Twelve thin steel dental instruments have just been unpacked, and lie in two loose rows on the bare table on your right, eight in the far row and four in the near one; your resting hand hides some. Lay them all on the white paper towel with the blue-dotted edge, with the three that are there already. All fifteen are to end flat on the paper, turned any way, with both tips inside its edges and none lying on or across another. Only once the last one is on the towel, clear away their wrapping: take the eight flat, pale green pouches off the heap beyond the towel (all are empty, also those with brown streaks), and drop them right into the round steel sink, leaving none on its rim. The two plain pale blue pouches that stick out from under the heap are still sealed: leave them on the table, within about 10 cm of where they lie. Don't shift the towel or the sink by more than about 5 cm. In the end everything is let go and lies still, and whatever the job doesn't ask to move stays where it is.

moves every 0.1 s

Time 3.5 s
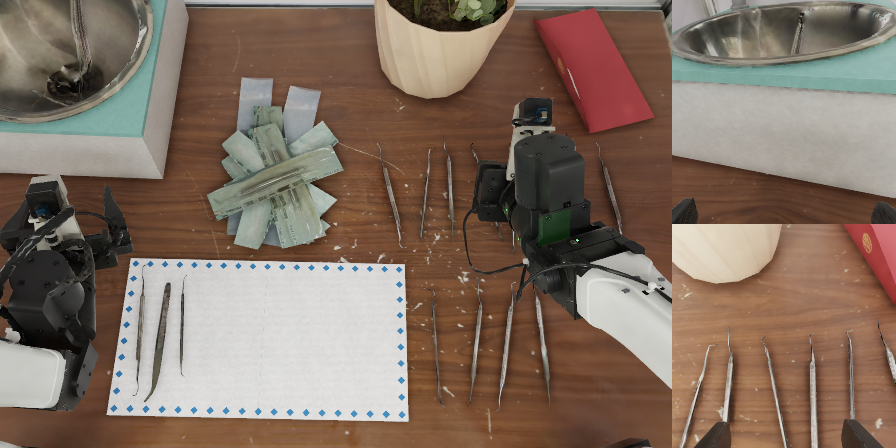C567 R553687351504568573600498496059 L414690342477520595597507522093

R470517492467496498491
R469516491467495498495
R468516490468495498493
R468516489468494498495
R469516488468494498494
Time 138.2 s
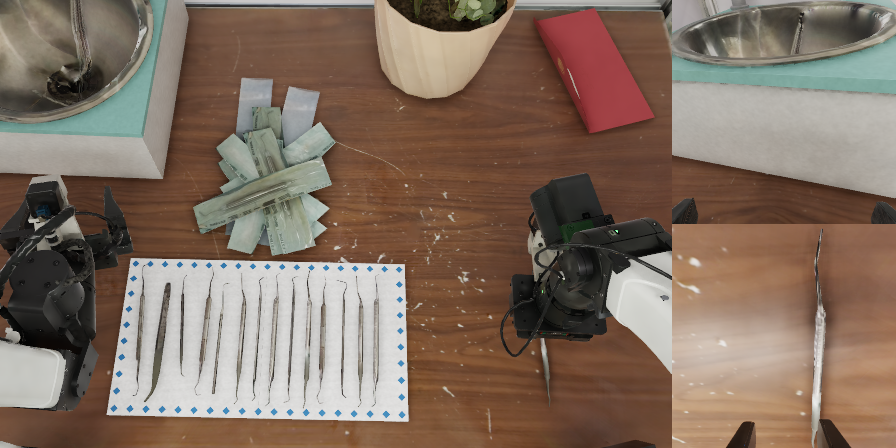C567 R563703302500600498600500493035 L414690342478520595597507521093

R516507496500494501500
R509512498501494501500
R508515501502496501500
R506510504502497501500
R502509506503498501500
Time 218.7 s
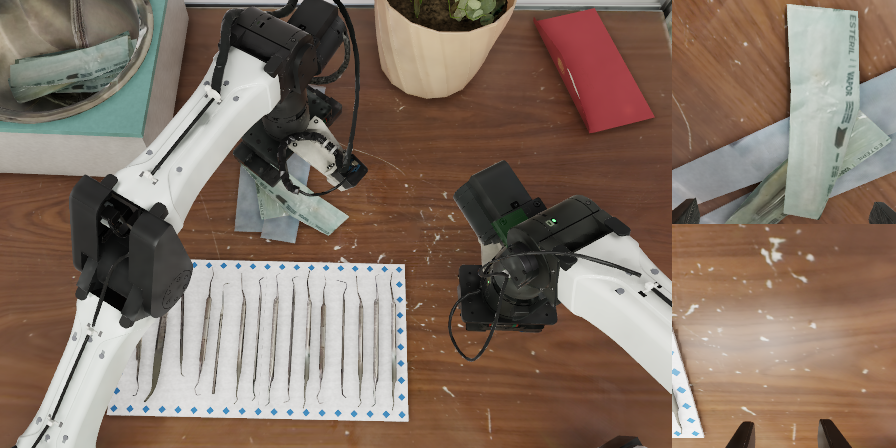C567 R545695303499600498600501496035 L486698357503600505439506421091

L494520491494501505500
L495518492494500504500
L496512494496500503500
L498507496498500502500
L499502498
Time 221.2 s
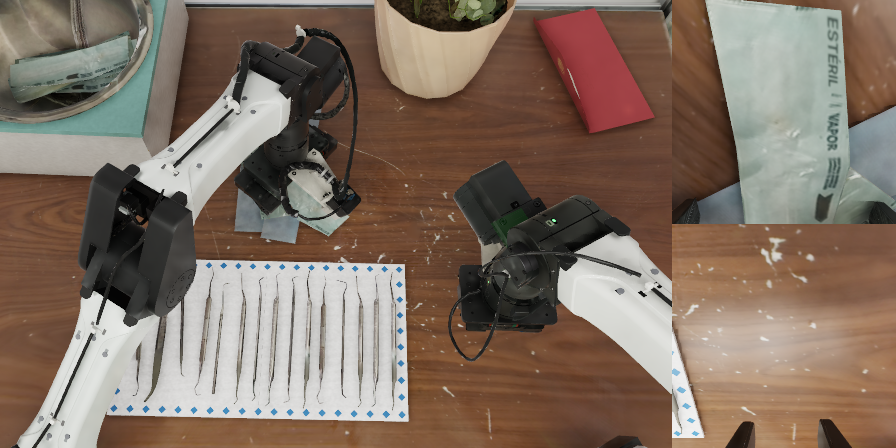C567 R545695303499600498600501496035 L483714353496600496438495422091

L501514507
L501513507
L500513507
L500513507
L501513507
L501513507
L501513507
L500513507
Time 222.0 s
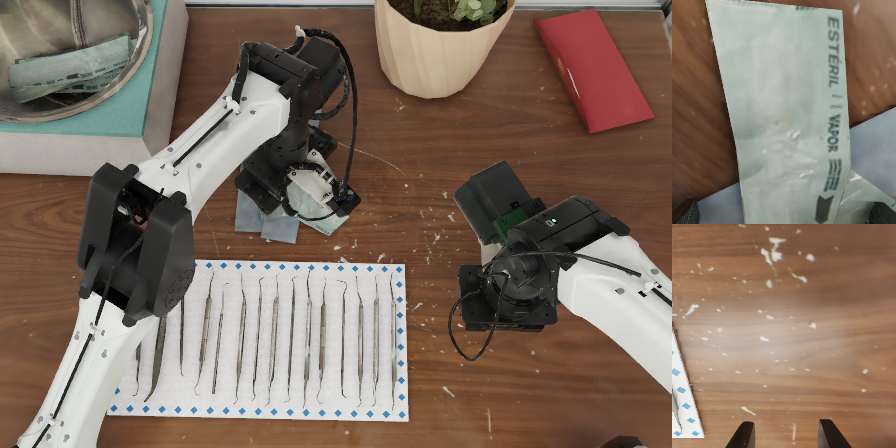C567 R545695303499600498600501496035 L483714353497600496438495422091

L500513507501500499460
L501513507501500499460
L499513505500500500460
L500513506501500499460
L501513507501500499460
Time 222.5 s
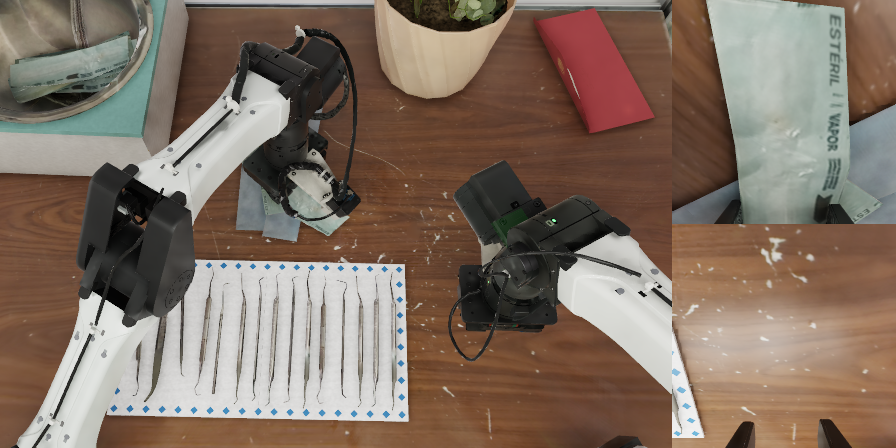C567 R545695303499600498600501496035 L483714353496600497438495422044

L501513506501500499460
L500513506500500499460
L500513506
L501513506
L501513507
L501513506
L501513507
L501513506
L501513507
L501513507
L501500507
L501487507
L501473506503498498490
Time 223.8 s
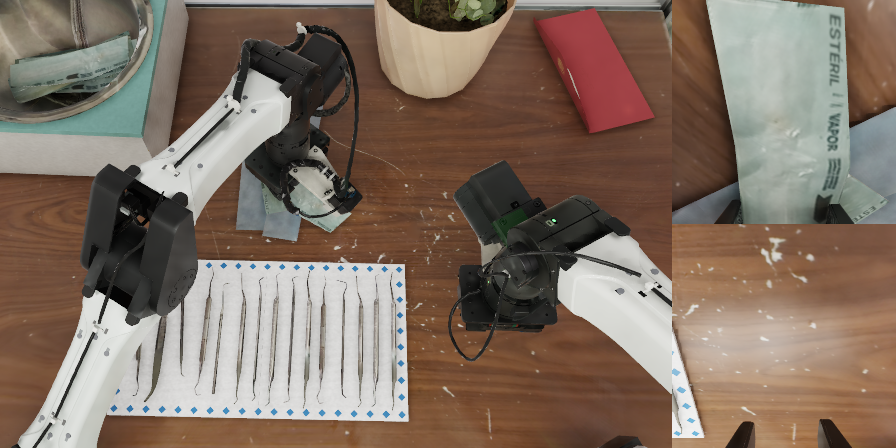C567 R545695303499600498600501496035 L484713355497600498438497422044

L498461502505497497490
L496453499507494496490
L497440500511492494490
L499431504514491492490
L501431507516490491490
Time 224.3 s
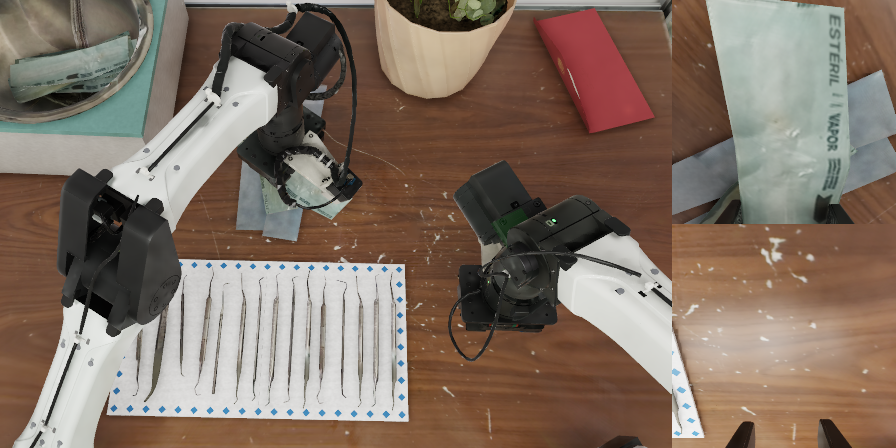C567 R545695303499600498600501496035 L483699354501600505441505419044

L501437506516490491490
L500442505515489492490
L498442507515489491490
L496440510517488491490
L490442514518488490490
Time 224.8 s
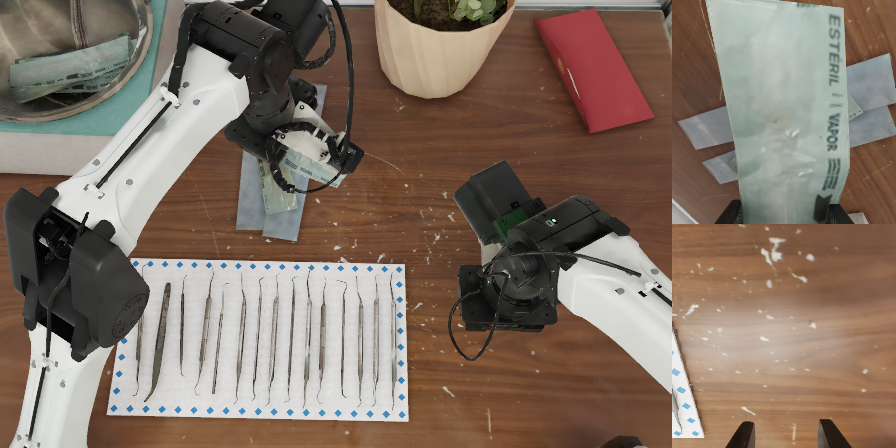C567 R545695303499600498600501496036 L483682355508597521451522416044

L485444518518488490490
L477452526517486489490
L470458532515485489490
L467468535513485490490
L467474535512487490490
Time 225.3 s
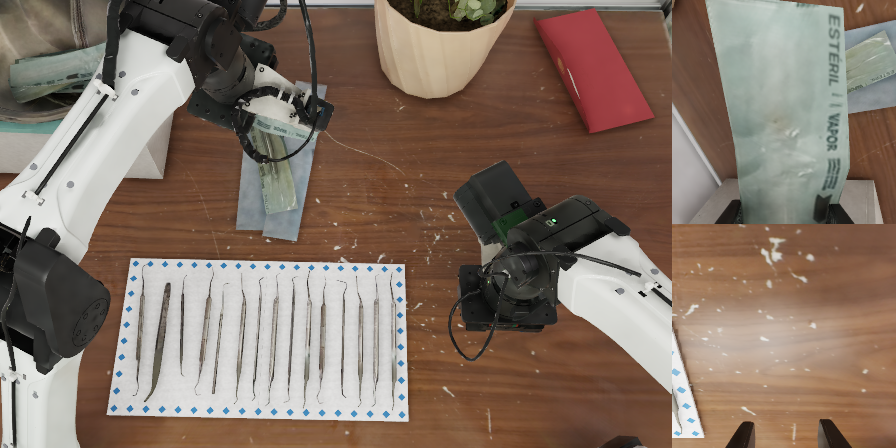C567 R545695303499600498600501496036 L472672364511593535466536413044

L469477534512489490490
L470478533512490490490
L472476534513491489490
L473475534513492489490
L473476534513492490490
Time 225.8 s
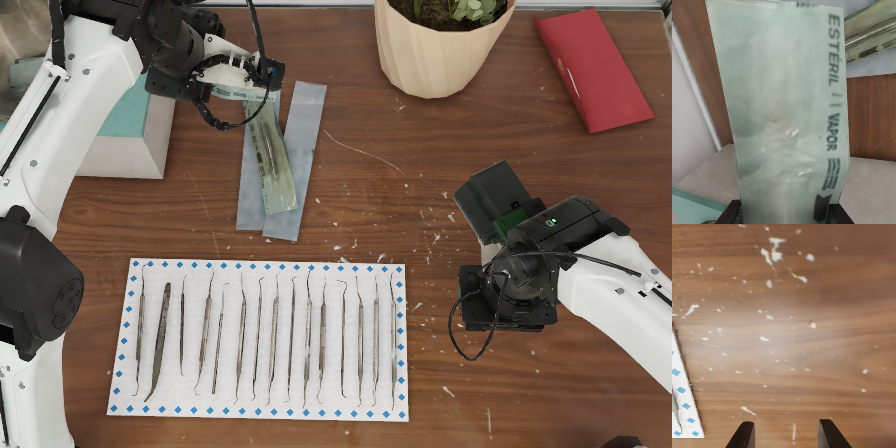C567 R545695303499600498600501496036 L460673375511590542479543412044

L472478535512492490490
L472480536512493490490
L472483537512493490490
L471487537512493490490
L470490536511492490490
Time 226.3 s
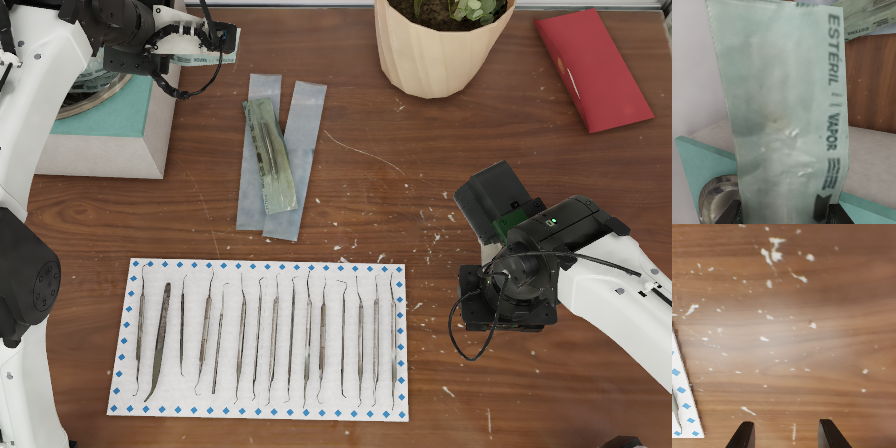C567 R545695303499600498600501496036 L445671386512585551493552415044

L468490531510493487490
L466492527508494485490
L464492522508495483490
L464496517506495481490
L465499514505496481490
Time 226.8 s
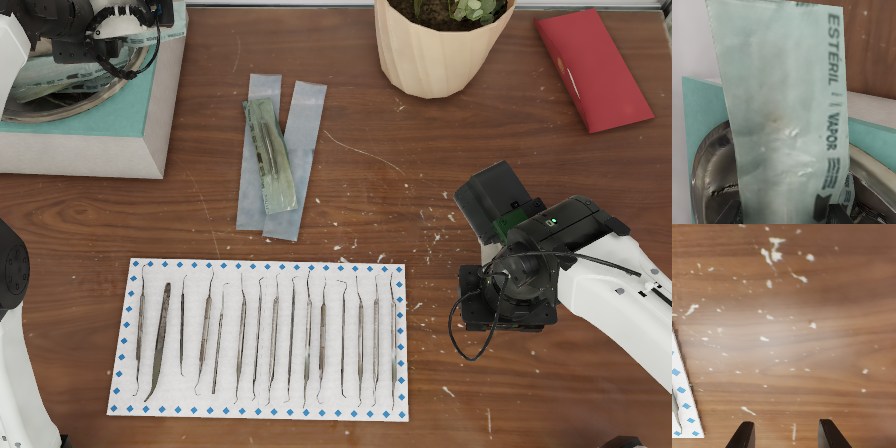C567 R545695303499600498600501496036 L428672392518581556509556417044

L466498513506496480490
L467498513506497480490
L467499512506497480490
L480496511506499485490
L482495510505499486490
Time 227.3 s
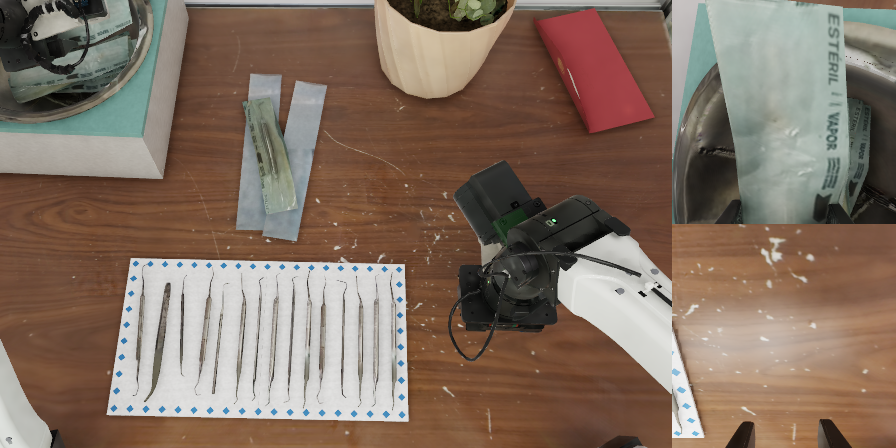C567 R545695303499600498600501496036 L412675394528575559525554420044

L485494510505499487490
L483495510505499487490
L485490510506499490490
L486485511507499491490
L489482511507499491490
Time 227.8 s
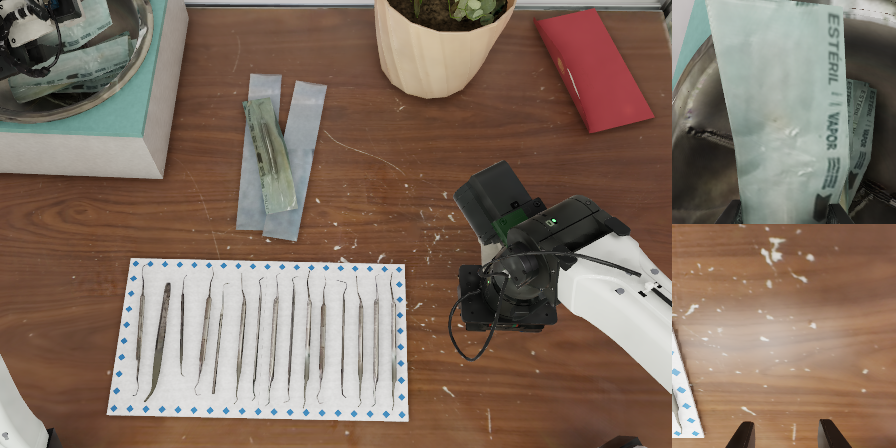C567 R545695303499600498600501496036 L406678395534573559532551420044

L490483511507499492490
L489486509506499492490
L489488509506499493490
L490487509506499493490
L491487509506499494490
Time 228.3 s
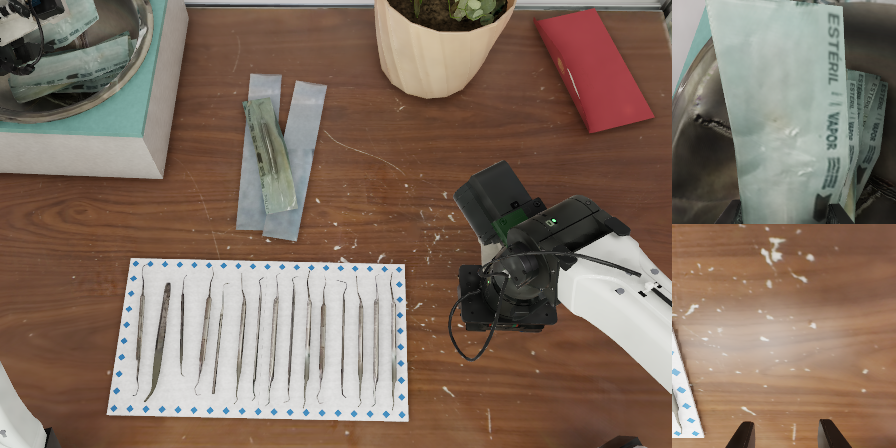C567 R545695303499600498600501496036 L403678396537570560536549421044

L491485509506499494490
L493485509506499495490
L495485509506500496490
L497485508506500496490
L498486508506500497490
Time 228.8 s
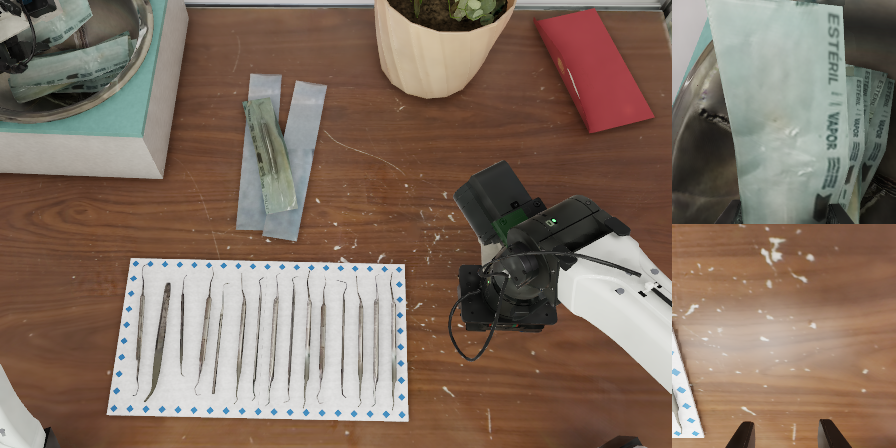C567 R545695303499600498600501496036 L401678396539569561538549421044

L498486507505500497490
L497486507505500497490
L497488506504500498490
L498492504503500498490
L500497502
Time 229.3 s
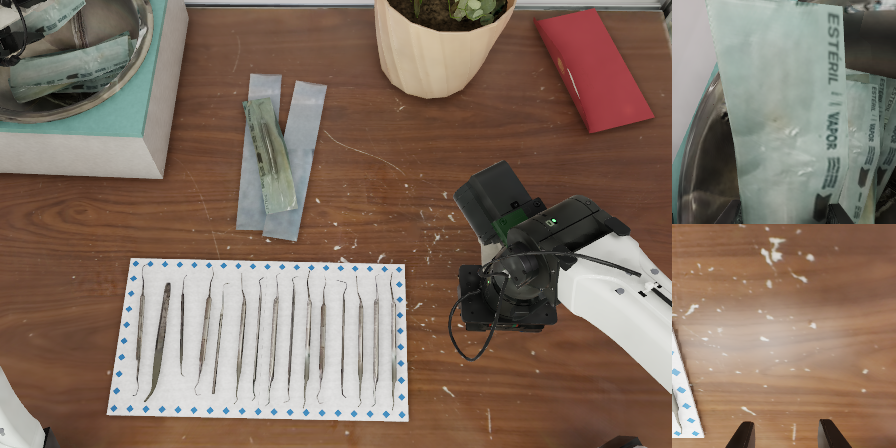C567 R545695303499600498600501496036 L400675398540565564539552424044

hold
hold
hold
hold
hold
hold
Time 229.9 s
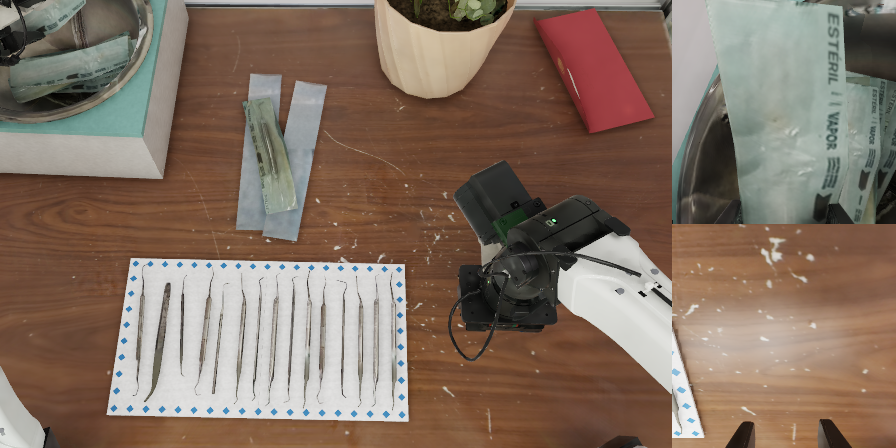C567 R545695303499600498600501496036 L400675398541565564539551424044

L500500500500500501533
L500500500500500501533
L500500500500500501528
hold
hold
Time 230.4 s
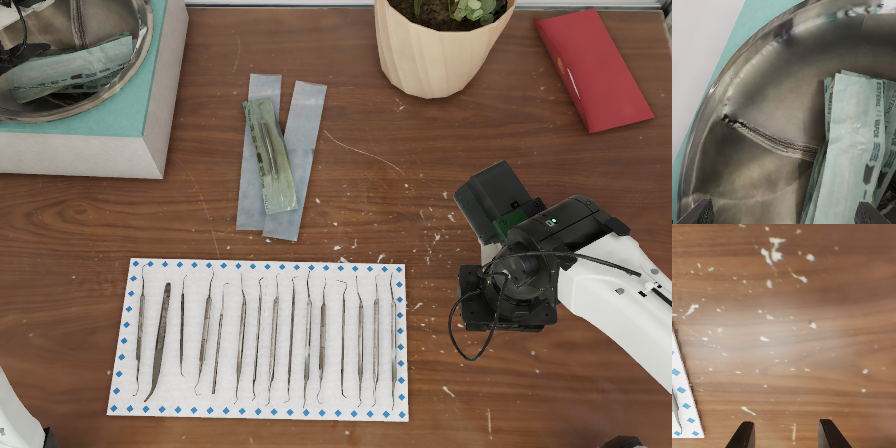C567 R545695303499600498600501496036 L400675398541565564539551424076

hold
hold
L511498495497495500500
L522495490493491500500
L533492484490486499500
L541478482491483499500
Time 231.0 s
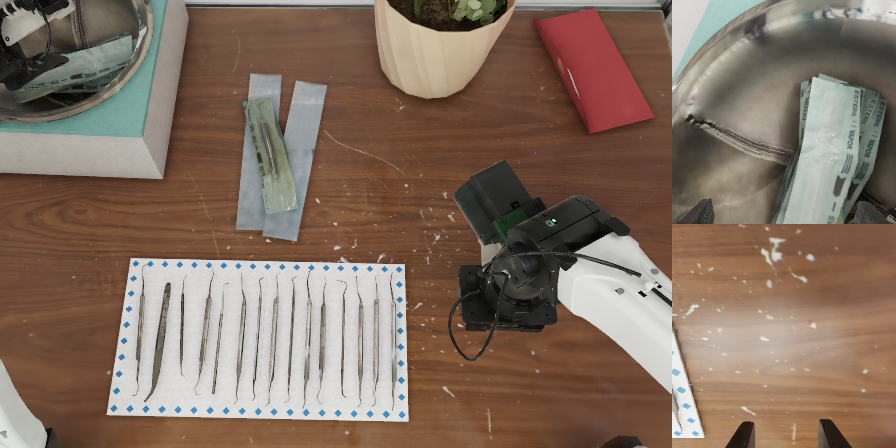C567 R545695303499600498600501496036 L407679395537571560545543422076

L540469481492481500500
L535469481492478500500
L531476480490477499500
L531485476487476499500
L531490475486476498500
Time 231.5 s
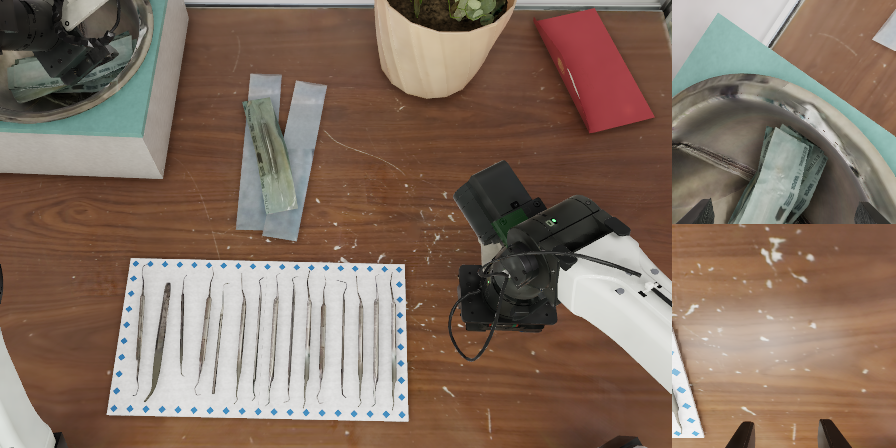C567 R545695303499600498600501496036 L423671391527576559559535427076

L531491473486475499500
L531490473486475499500
L530488473487474499500
L529487475488473499500
L529493475487473499500
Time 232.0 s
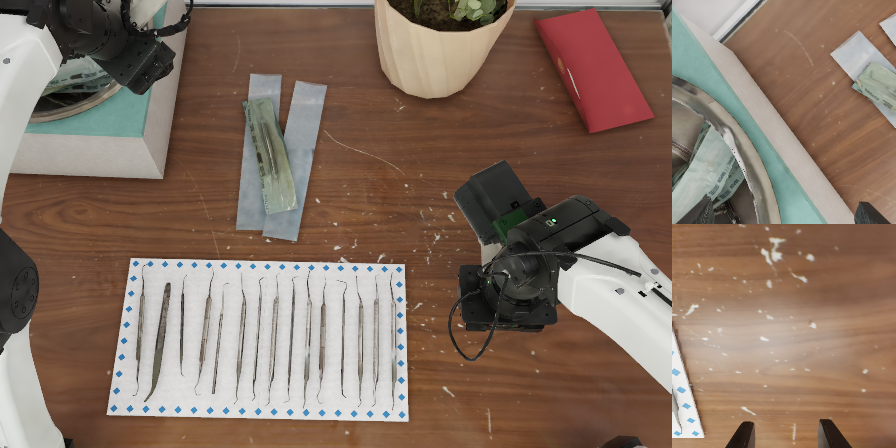C567 R545695303499600498600501496036 L442671383515586548577520440076

L528502474486473499500
L527514475484473500500
L526526475482473500500
L524530476481474501500
L523530476483474500500
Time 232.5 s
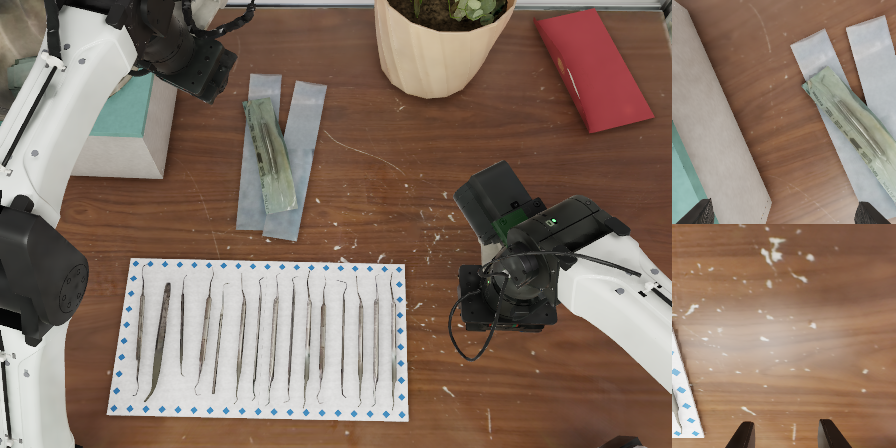C567 R545695303499600498600501496036 L457676376507593535591508460076

L522529476486475500500
L520530476487475500500
L520531479488476500500
L520535482487477500500
L520535483487477500500
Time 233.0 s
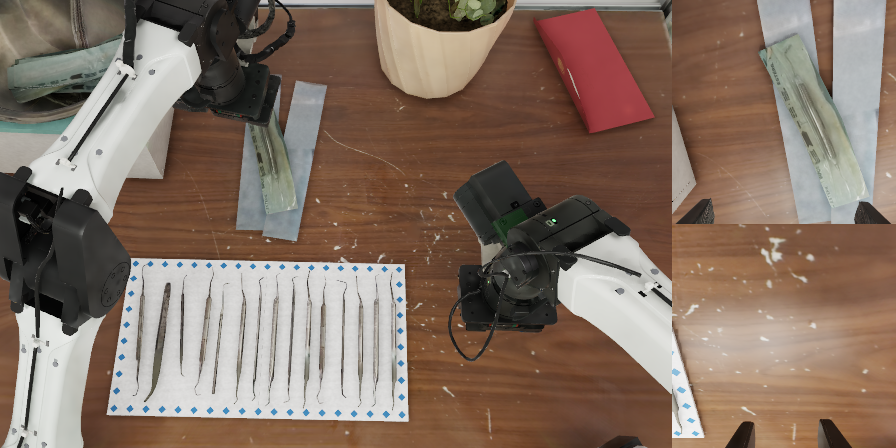C567 R545695303499600498600501496036 L468688370503598521599500483076

L518532484488479500500
L516527483489481500500
L513521484490484500500
L508513487492489501500
L506511488493491501500
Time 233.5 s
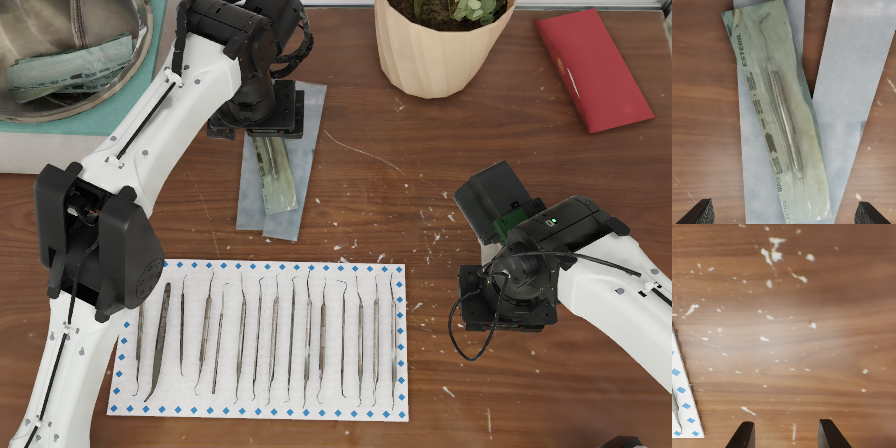C567 R545695303499600498600501496036 L475697367503599512600497502076

L504510488493492501500
L504511487493493502500
L505511488494494502500
L504511488494495502500
L504510488494495502500
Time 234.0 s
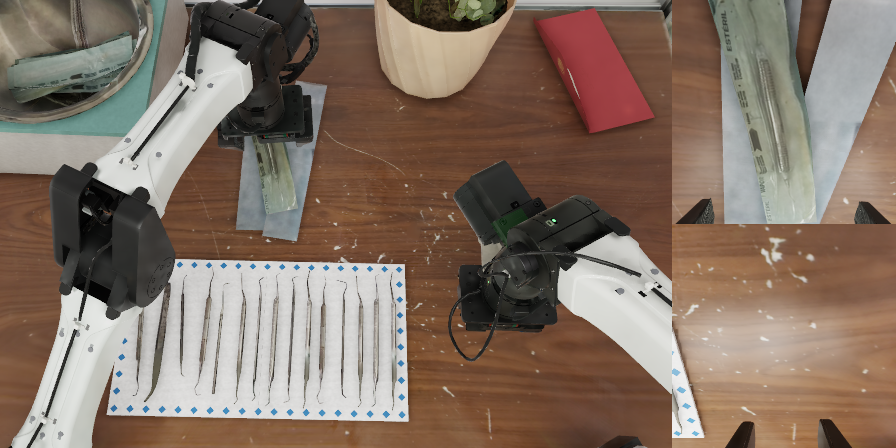C567 R545695303499600498600501496036 L478701366503600508600496509076

L503509489495495502500
L503509490495495502500
L501507490495497502500
L499507491496498503500
L497505491496499503500
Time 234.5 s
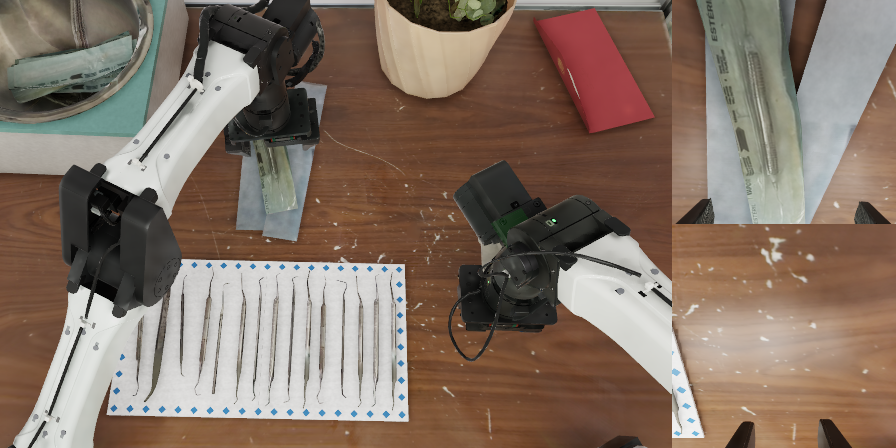C567 R545695303499600498600501496036 L480702365504600506599495513076

L497503491496499503500
L497503491496499503500
L497503491497500503500
L497503492497500503500
L497503494498500502500
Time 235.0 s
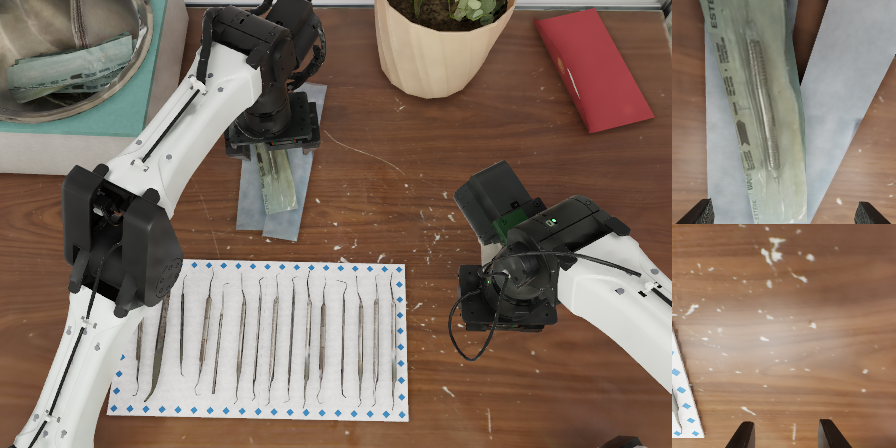C567 R545695303499600498600501496036 L480703363503600504599496513076

L497501497
L497501499
L498498501
L498497501
L498497501
L498498501
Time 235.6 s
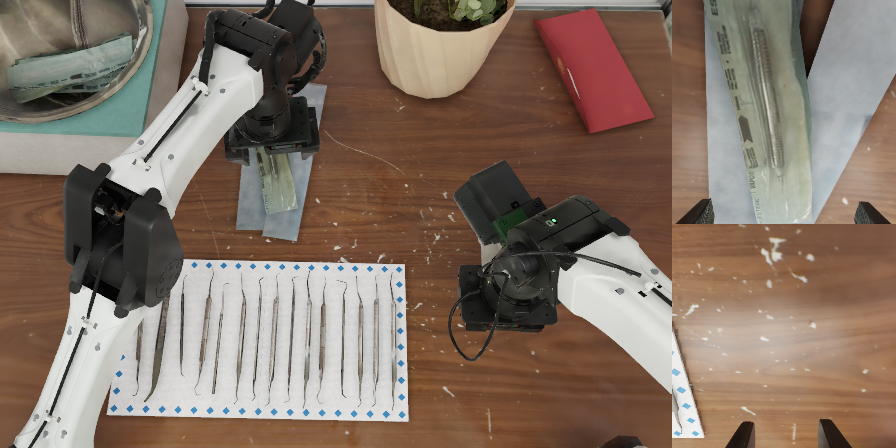C567 R545695303499600498600501496036 L479704362502600502599498513076

L499496502
L500496502
L501495502
L501495502
L501495502
L501495502
L501495502
L501495502
L501496501
L501496501
L500497501
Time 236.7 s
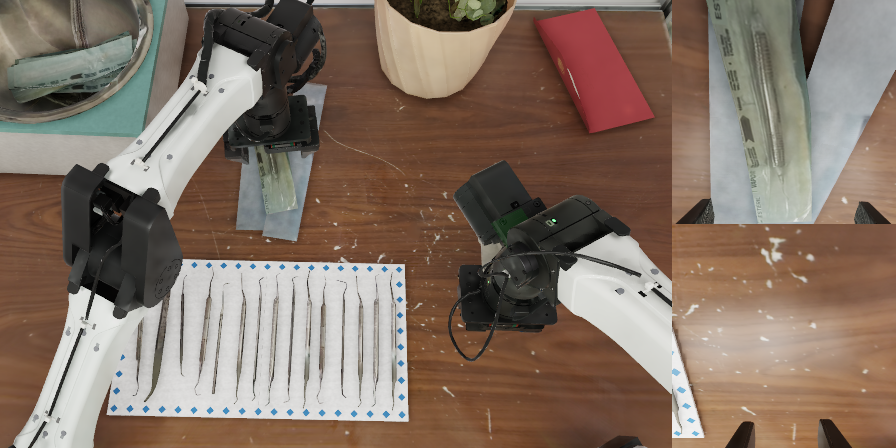C567 R545695303499600498600501496036 L479703363502600503599498513076

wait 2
L500502499
L500502499
L499514500497500502500
L498523501496500502500
L498526501496500503500
L497534499494500503500
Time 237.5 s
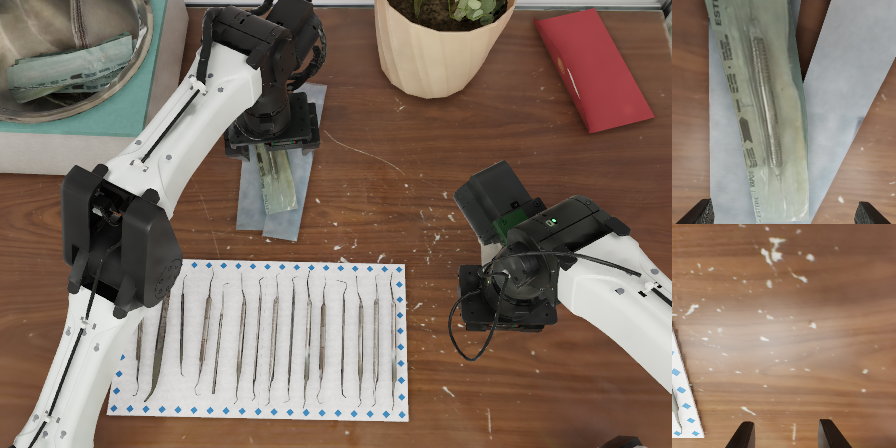C567 R545695303499600498600501496036 L479703363502600504599497513076

L498538499494500503500
L498533500495501503500
L498532499496501502500
L498532498496501502500
L497532498496500502500
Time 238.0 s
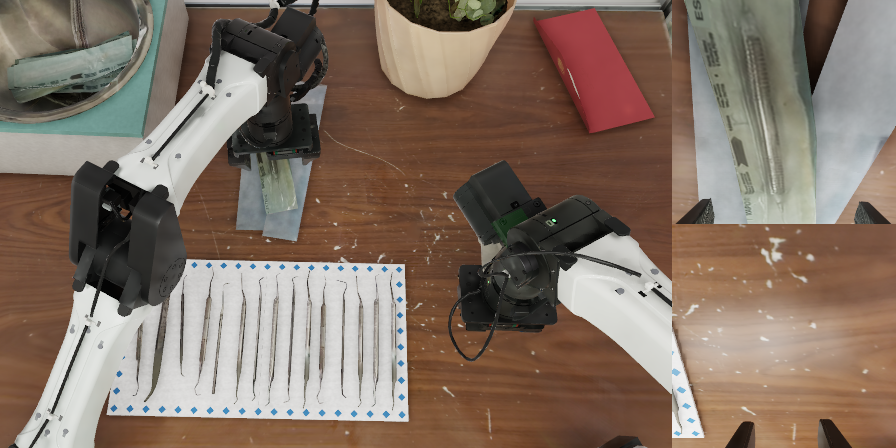C567 R545695303499600498600501496036 L479710363501600501599499514076

L498526500497500501500
L499525500
L498526499497500501500
L497525498497501502500
L498520499497501501500
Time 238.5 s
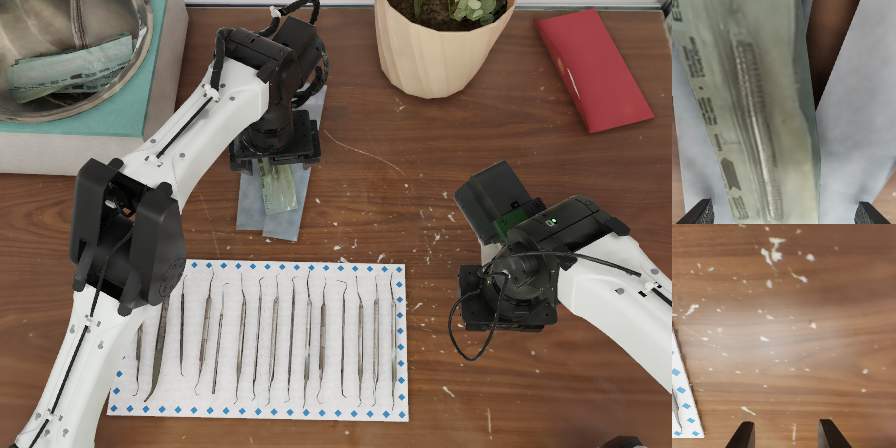C567 R545695303499600498600501496036 L479714363501600501599499514076

L498517499497501501500
L498516498497500502500
L497516498497500502500
L497516498497500502500
L497516498497501501500
L498514498
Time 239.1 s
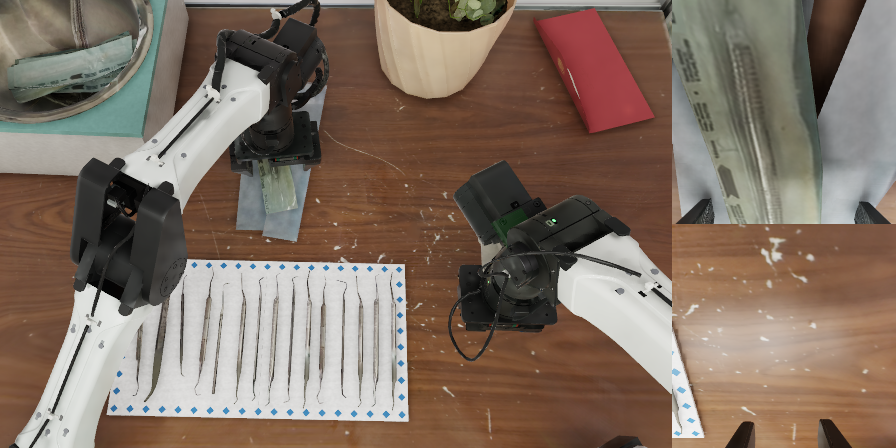C567 R545695303499600498600501496036 L479714363501600501599499514076

L498512498
L498512498
L498512498
L498512499498500501460
L498512499498500501460
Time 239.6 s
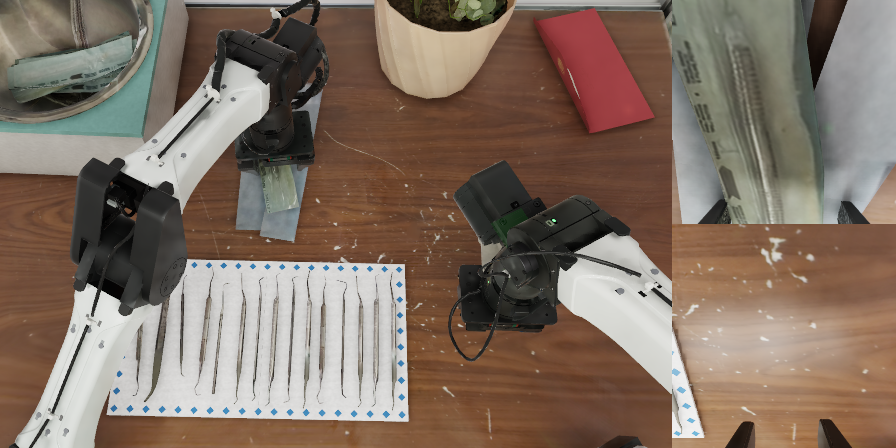C567 R545695303499600498600501496036 L480714364501600502599499513051

L498512498497500501460
L496512496497500502460
L496512496497500502460
L496512496497500502460
L496512496497500502490
L496512496497500502490
L496512497497500502490
L496512496497500502490
L496512496497500502490
L496512496497500502490
L496512496497500502490
L496512496497500502490
L496499496497500502490
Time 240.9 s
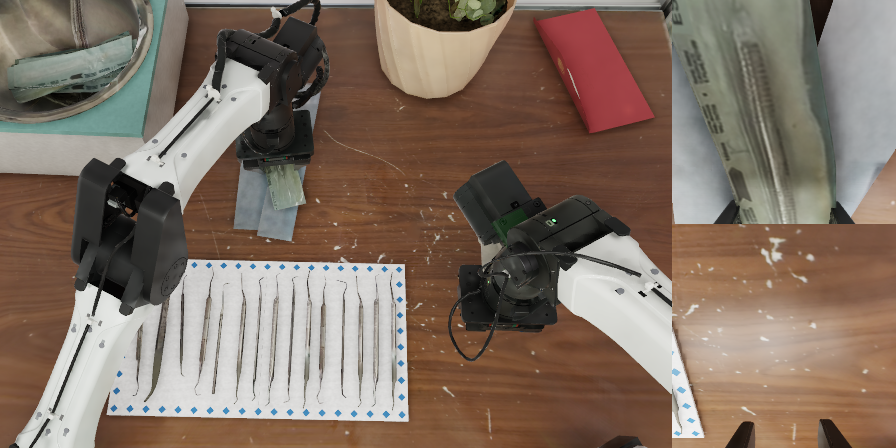C567 R545695303499600498600501496036 L480714364501600502599499513045

L496486496497500502490
L496476496499503503490
L496467496502506503490
L495462495505512506490
L497460497508518508490
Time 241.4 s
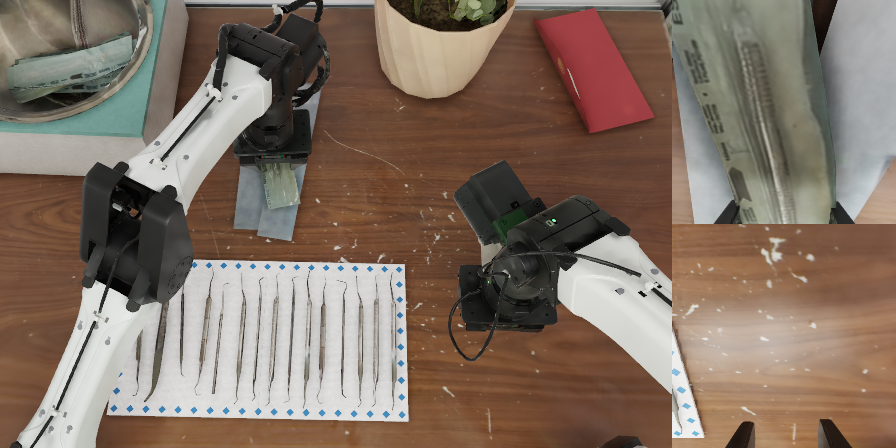C567 R545695303499600498600501496036 L478713364496600500600504508045

L499453500512522508490
L502445500514524508490
L503439501516525508490
L504437505517525508490
L502440506517524509490
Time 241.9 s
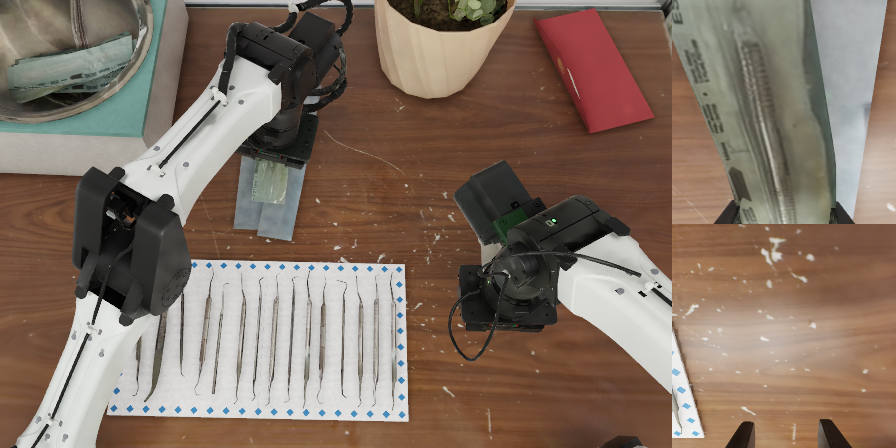C567 R545695303499600498600501496036 L478704363486598512597516481045

L501444506516524509490
L500445504515524510490
L501443504515525510490
L502441505515525510490
L502441504514525511490
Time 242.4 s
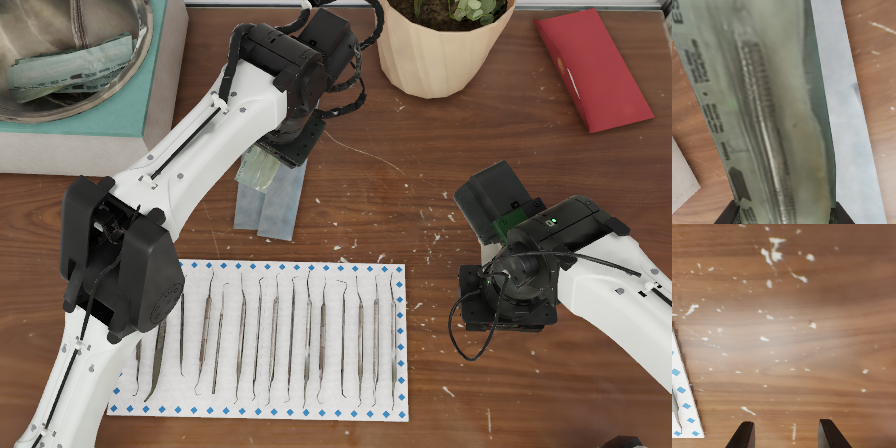C567 R545695303499600498600501496036 L478695363478594527584532456045

L501442505513525511490
L499444504512524512490
L498445503510524513490
L497445503509524513490
L496446504508525512490
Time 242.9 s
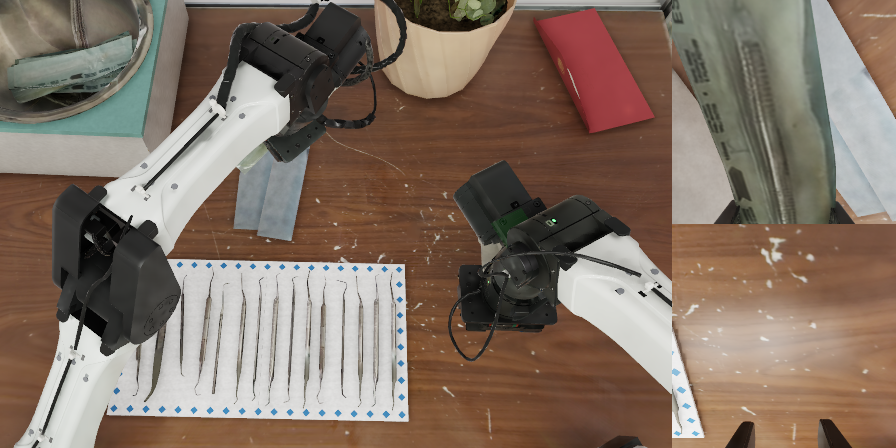C567 R545695303499600498600501496036 L477687365472588538561547436045

L496445505508525512490
L494444506509525511490
L493446506510526510490
L488448510510525506490
L485446516511525501490
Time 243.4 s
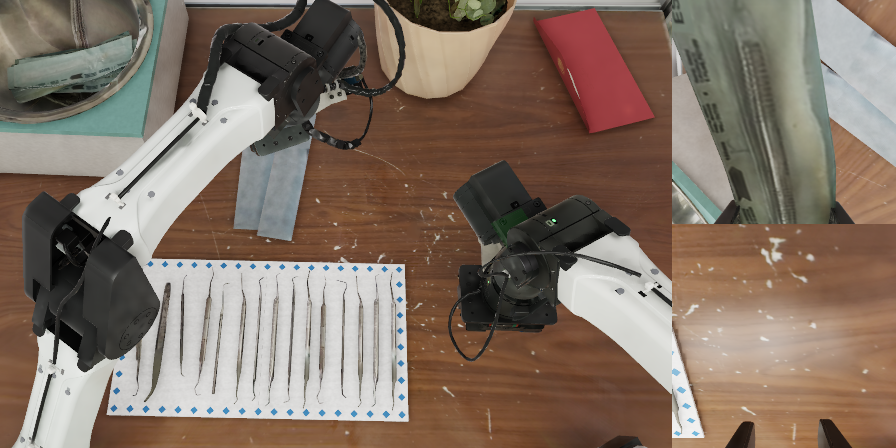C567 R545695303499600498600501496036 L474680366472584547530554422045

L477448526511522495490
L473452530510520492490
L475460531508520490490
L479466529507520490490
L482470527507520490490
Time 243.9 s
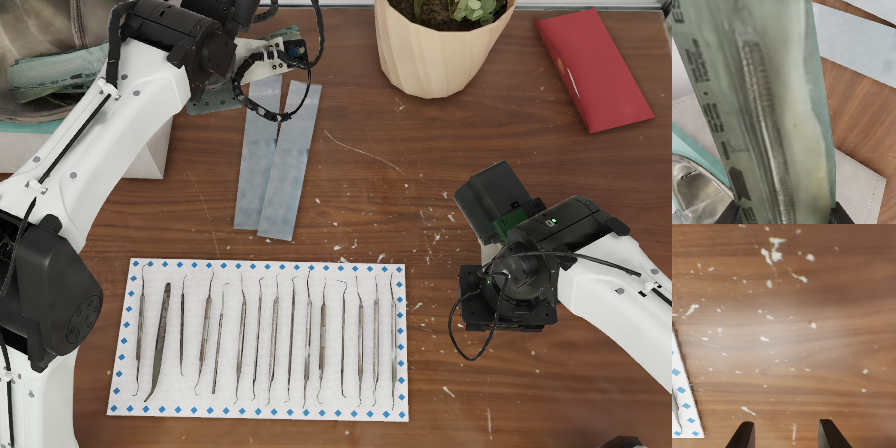C567 R545695303499600498600501496036 L458675377484584552517555418045

L482469526508520490490
L482468526508520490490
L482467526508520490490
L482469526508520490490
L483471528508520490490
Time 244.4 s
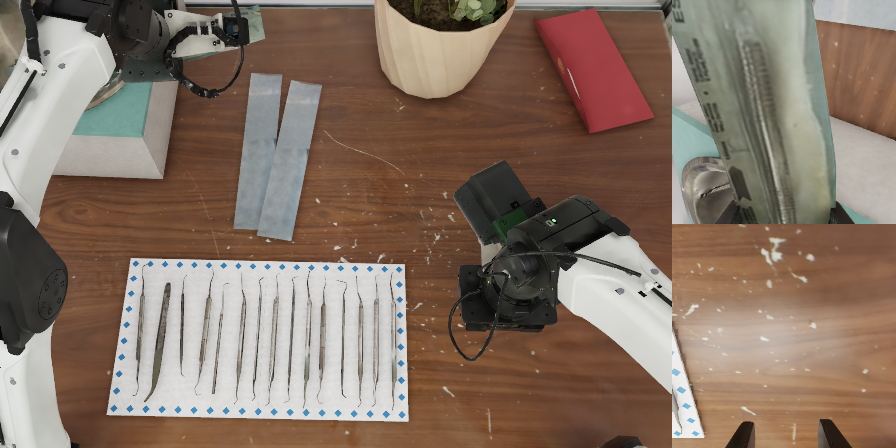C567 R545695303499600498600501496036 L444673387500584555508554416045

L481479525507517489490
L479483520507514487490
L477484513507509485490
L476481512508506483490
L476482509509503482490
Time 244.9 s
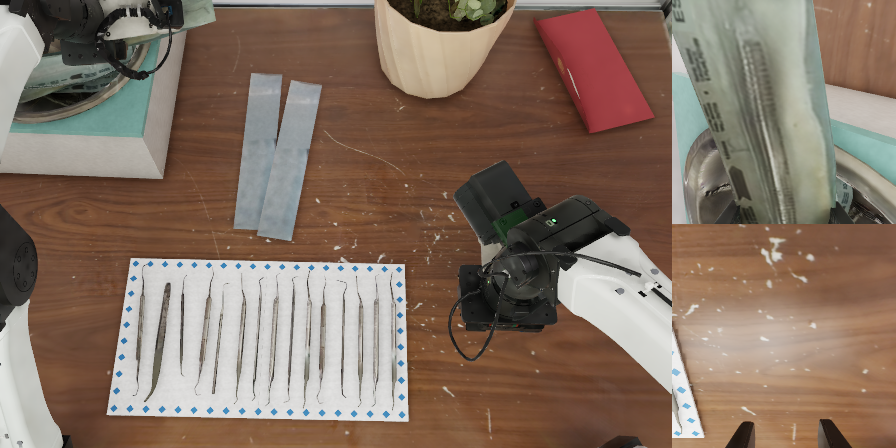C567 R545695303499600498600501496036 L428674394513582556510555417045

L476486507508502482490
L475488505508502482490
L473482507509501482490
L474481508509501482490
L475483508509501482490
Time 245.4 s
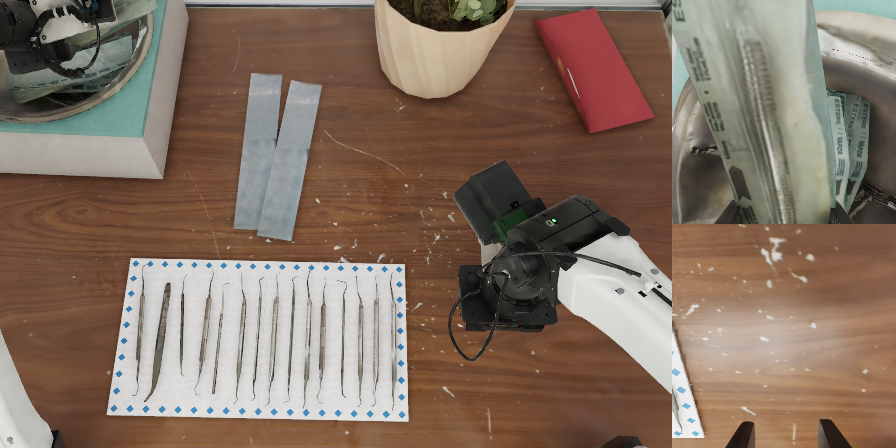C567 R545695303499600498600501496036 L411678395524577559524554419045

L478485507508501483490
L482482507508501484490
L487478507509501486490
L497474507509502489490
L500471508509502490490
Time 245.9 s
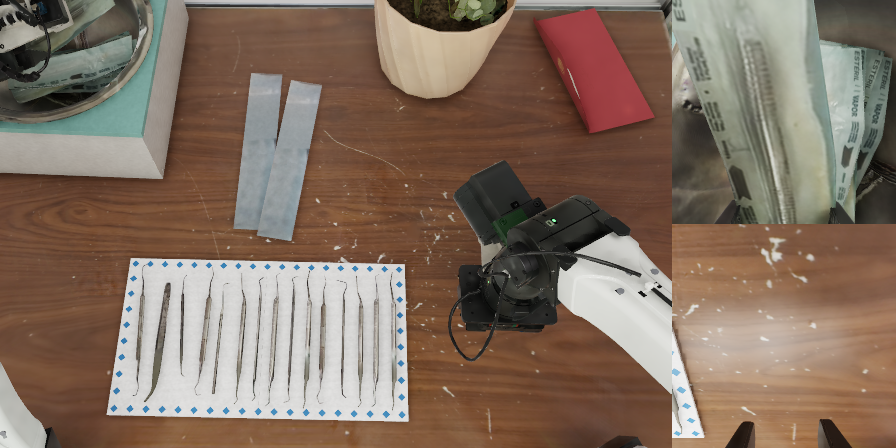C567 R545695303499600498600501496036 L401681395531573560533551421045

L500471508509502491490
L498473507508502491490
L496475505507501492490
L497475505507501492490
L499475504507501493490
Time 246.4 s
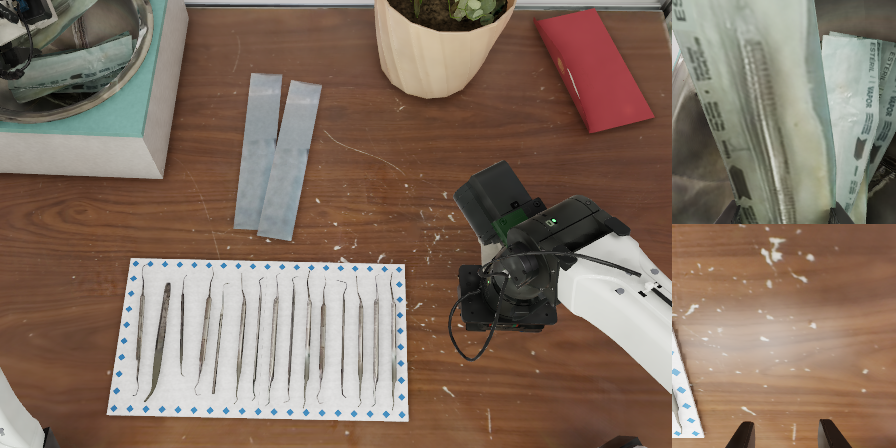C567 R545695303499600498600501496036 L397681396535570562537551422045

L500475504507501493490
L500475505507501493490
L502474505507501494490
L504474505507502495490
L506473505507502495490
